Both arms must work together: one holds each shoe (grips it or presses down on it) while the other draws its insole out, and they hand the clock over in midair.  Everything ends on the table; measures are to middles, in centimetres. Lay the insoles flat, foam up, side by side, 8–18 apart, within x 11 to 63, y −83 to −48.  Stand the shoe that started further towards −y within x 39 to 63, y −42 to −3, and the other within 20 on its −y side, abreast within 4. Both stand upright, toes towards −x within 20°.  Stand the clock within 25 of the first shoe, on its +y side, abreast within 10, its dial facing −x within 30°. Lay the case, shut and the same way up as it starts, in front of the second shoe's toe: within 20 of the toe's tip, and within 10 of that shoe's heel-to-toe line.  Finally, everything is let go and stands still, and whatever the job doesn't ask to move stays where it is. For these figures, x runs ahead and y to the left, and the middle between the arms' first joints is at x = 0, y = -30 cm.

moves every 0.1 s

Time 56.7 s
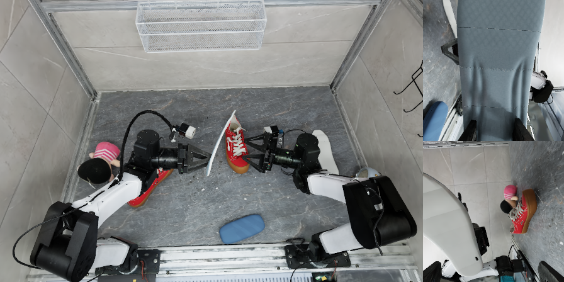C558 R529679356404509527506599491092 L503668341600508502508401489035

R465473501508497506500 L528508501486509492500
R463474506508498505500 L523509499489507494500
R466470509510499505500 L514499499496504495500
R469466508512498505500 L507491499501503496500
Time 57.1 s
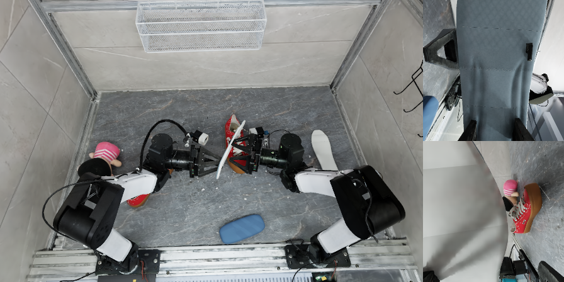C558 R518680356403510524507599488092 L510675342600504494505400507035

R477466506511499506500 L503486499505501496500
R484468504511499506500 L502486499506501496500
R491469502510499506500 L502487500506501496500
R494468501510499506500 L502488500506501497500
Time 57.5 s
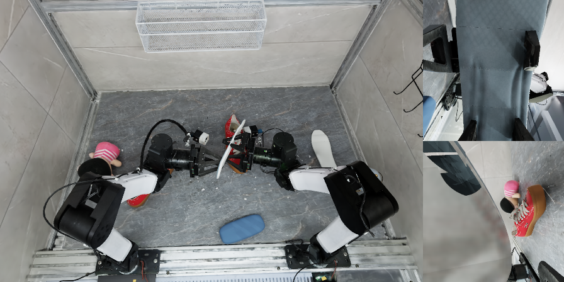C558 R514680357403510524507599489092 L510674342600503493503400506035

R495467500510498506494 L502490500505501497500
R495468500510498506494 L501492500504500498500
R495469499509498505488 L501492500504500498500
R496472498508498505488 L501494500504500498500
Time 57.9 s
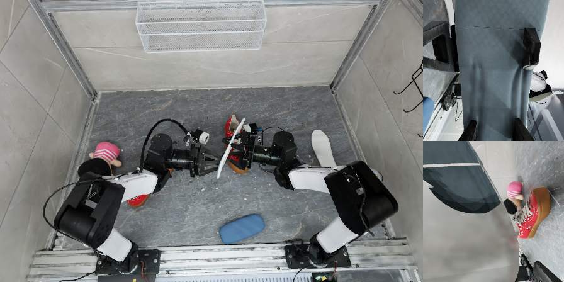C558 R513678358403507524506600493080 L510673341600502493502400505035

R497475498507498504488 L501494501503500499500
R499481497505499503488 L500496501
R499485497504499502488 L500497501
R499490498503499502488
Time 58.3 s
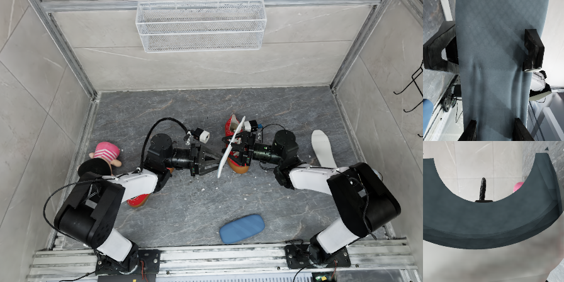C558 R513674358403504524503600496062 L510672341600501493501400502035

R499494499502499501488
R500497500501500501488
R500499499501500500488
R500501499500500500488
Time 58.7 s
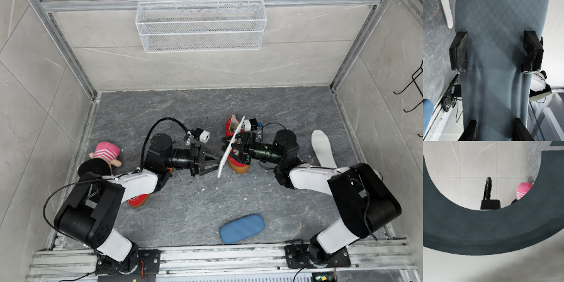C558 R513672358403502524502600498044 L510672341600501493502400503035

R500502499499500500488
R500503500499500499488
R500503500499500499494
R501503500498500500488
